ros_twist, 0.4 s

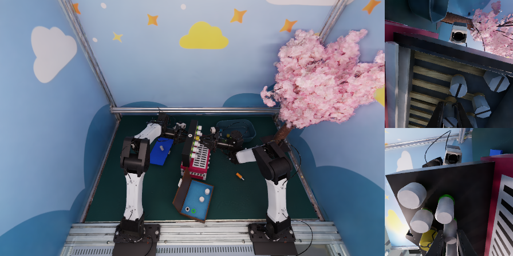R 414 6 164, 22 98 2, -12 4 -99, 18. L 428 63 166, -12 -98 -13, 23 -16 96, 16. Camera -131 65 903, 65 -1 -76, -1 -100 1

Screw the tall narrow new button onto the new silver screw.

right_twist: {linear: {x: 0.000, y: -0.007, z: -0.001}, angular: {x: 0.00, y: 0.00, z: -0.01}}
right_gripper: {position: 0.000}
left_twist: {linear: {x: 0.000, y: -0.004, z: 0.002}, angular: {x: -0.23, y: -1.74, z: -0.25}}
left_gripper: {position: 0.009}
